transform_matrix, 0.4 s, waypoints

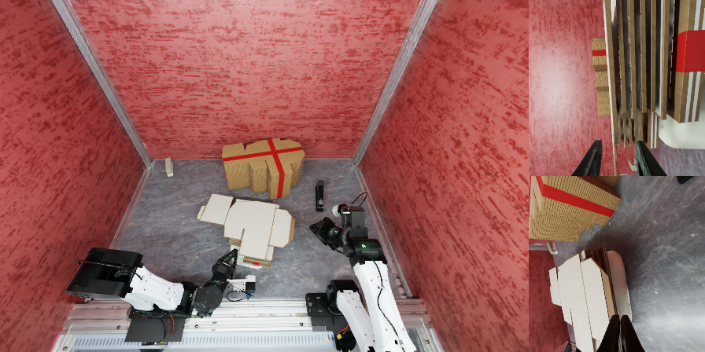R 208 -229 176, 59 44 -67, -31 -65 -70, 0. L 135 49 125, 91 -41 -11, -8 8 -99, 28. Camera -156 -41 891, 65 -2 -76, -2 -100 1
right matrix: 0.747 -0.306 0.590 0.208 -0.617 -0.650 0.444 -0.229 0.248 -0.695 -0.675 0.176; gripper: 0.000
left matrix: -0.415 -0.082 0.906 0.135 -0.909 0.076 -0.409 0.049 -0.035 -0.994 -0.106 0.125; gripper: 0.028

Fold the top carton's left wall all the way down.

right matrix: 0.746 -0.308 0.590 0.208 -0.619 -0.647 0.445 -0.229 0.245 -0.697 -0.673 0.175
left matrix: -0.559 -0.466 0.686 0.139 -0.785 0.032 -0.618 0.054 0.267 -0.884 -0.384 0.127; gripper: 0.021
